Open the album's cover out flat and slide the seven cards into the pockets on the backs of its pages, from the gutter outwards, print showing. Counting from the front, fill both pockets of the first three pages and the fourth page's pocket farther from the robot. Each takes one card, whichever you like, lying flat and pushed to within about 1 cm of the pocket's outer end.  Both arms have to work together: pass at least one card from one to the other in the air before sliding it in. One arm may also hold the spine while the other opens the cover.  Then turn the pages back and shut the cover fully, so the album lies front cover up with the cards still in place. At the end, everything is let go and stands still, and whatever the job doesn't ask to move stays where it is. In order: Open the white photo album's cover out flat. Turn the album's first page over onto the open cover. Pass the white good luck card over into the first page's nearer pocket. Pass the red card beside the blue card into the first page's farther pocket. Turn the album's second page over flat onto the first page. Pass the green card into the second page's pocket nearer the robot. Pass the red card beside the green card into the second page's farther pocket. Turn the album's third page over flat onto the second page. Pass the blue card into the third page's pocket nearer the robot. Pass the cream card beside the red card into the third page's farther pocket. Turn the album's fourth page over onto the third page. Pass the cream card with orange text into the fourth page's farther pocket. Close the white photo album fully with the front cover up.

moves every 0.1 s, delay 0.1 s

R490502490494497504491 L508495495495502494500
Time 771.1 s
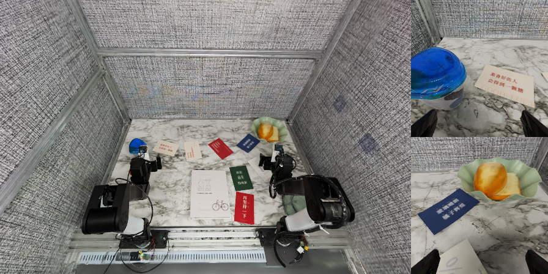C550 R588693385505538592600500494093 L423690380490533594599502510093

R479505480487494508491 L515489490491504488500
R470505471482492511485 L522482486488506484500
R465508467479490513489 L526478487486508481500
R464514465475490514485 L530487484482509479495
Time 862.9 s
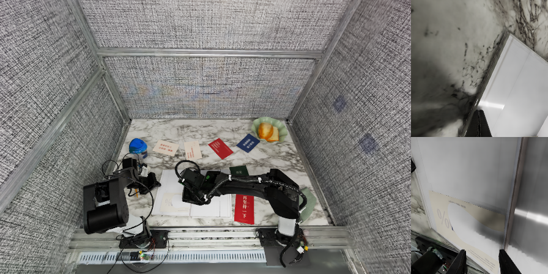C550 R477699323458591503590542494035 L439711347551582528574442534000

R505492498502500522500 L502503493497500500500
R502486501503500527500 L502503493497500500500
R495482503503500531500 L502503493496500500500
R491481504504499533500 L502503493496500500500
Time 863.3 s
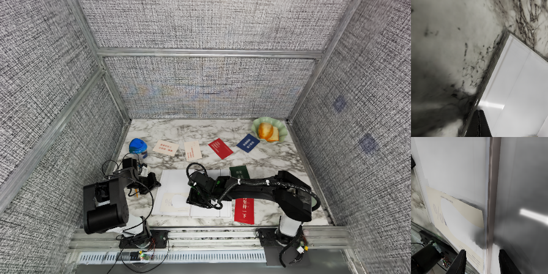C550 R482701321443582504582557493035 L439711347551582528574442534000

R490483503504499531500 L502503493496500500500
R491485502504499528500 L502503493497500500500
R492489502503499520500 L502503493497500500500
R494491502502499513500 L502503493496500500500
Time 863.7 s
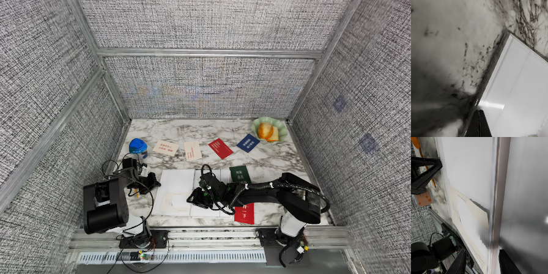C550 R481700322425566505566575495035 L439711347551582528574442534000

R495493501501499508500 L502503493497500500500
R497497501501500505500 L502503494497500500500
R500502500 L502503493496500500500
R502505499 L502504493496500500500
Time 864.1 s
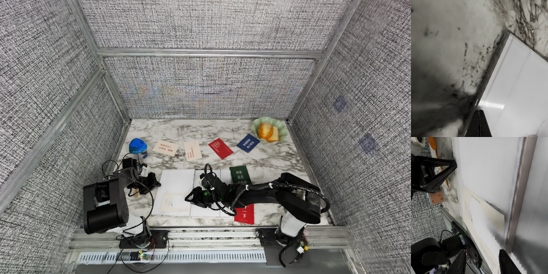C550 R479698322421561506561579496035 L439711347551582528574442534000

R501507499 L502503493496500500500
R500508499 L502503493497500500500
R496508499 L502503493497500500500
R493506499 L502503493496500500500
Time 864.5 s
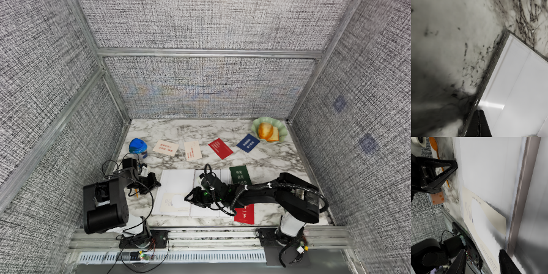C550 R478698323421561506560580496035 L439711347551582528574442534000

R490504500 L502504493496500500500
R489504501 L502503493497500500500
R486505501 L502503494497500500500
R482506501 L502503493496500500500
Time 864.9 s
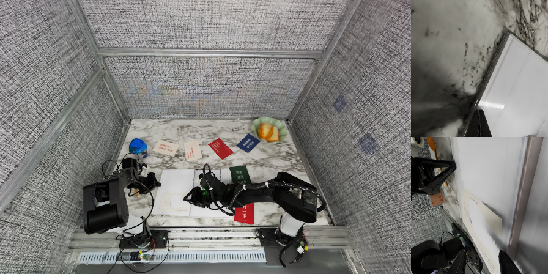C550 R477699323421561505561579494035 L439711347550582528575443534000

R483507501 L503504493496501500500
R485507500 L504504493496501499500
R495505499 L503504494496501499500
R495505499 L503504493496501500500
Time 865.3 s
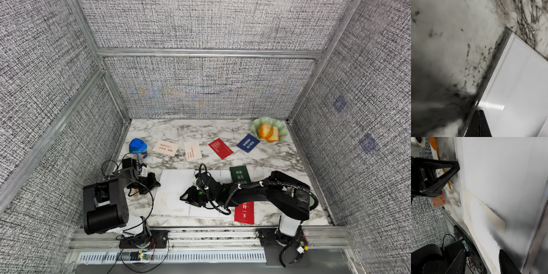C550 R473699324420560505560580495036 L439711347550582528575443534000

R496498499 L503504494497501500500
R497491498 L503504493497501500500
R495485498 L503504493497501500500
R494478498 L503504493497501500500
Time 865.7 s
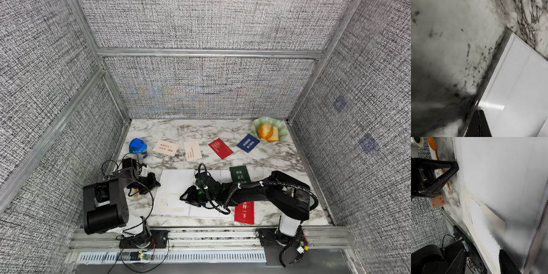C550 R472699324421561505561579494036 L439711347550582528575443534000

R494479498 L503504493497501500500
R494479498502499504500 L503504494497501500500
R498486498502499503500 L503504494497501500500
R500490498 L503504494497501500500
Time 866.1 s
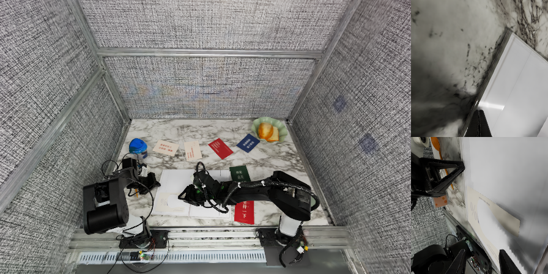C550 R471696324421562505561579494036 L439711347550582528575443534000

R500490498 L503504493497501500500
R500490498 L503504493497501500500
R500491498 L503504493497501500500
R500494498 L503504494497501500500
R500498499 L503504493497501500500
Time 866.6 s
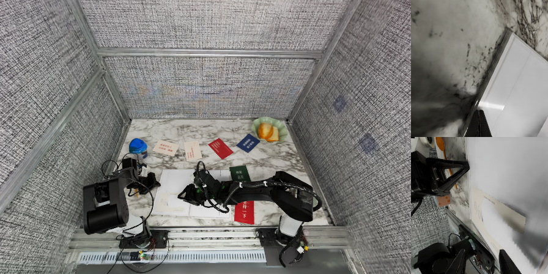C550 R471694324420560506560580495036 L439711347550582528575443534000

L503504494497501500500
R501502500 L503504494497501500500
R500502500 L503504494497501500500
R501502500 L503504494497501500500
L503504493497501500500
R501502500 L503504494497501500500
L503504493497501500500
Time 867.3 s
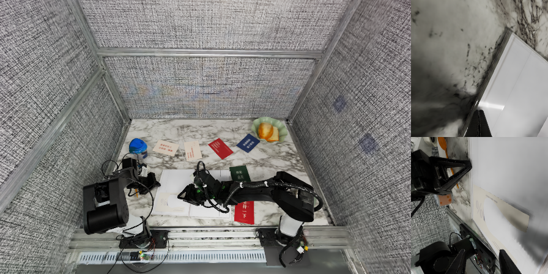C550 R471693324420560506560580496036 L439711347550582528575443534000

L503504494497501500500
L503504494497501500500
R507495510501499497507 L504489494497501500500
R513488520503497494507 L505474495497501500500
R515483525504496493505 L505464497
R518480534506495492512 L506458512503499499514
R522486534506493490511 L508457527508498497507
